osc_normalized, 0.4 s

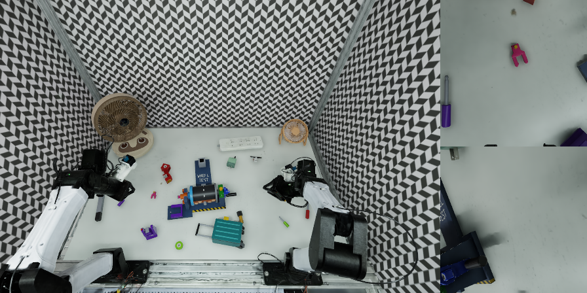R 292 -249 98, 38 59 -72, -27 -67 -69, 28. L 245 292 186, 39 -17 -91, -41 -91 -1, 26. Camera -114 -60 871, 64 1 -77, 1 -100 -1

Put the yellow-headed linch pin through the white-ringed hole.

[-0.056, -0.184, -0.031, -0.325, -0.279, 0.175, 0.41, 0.000, 0.000, 0.000, 0.000, 0.000, 0.000, 0.45]
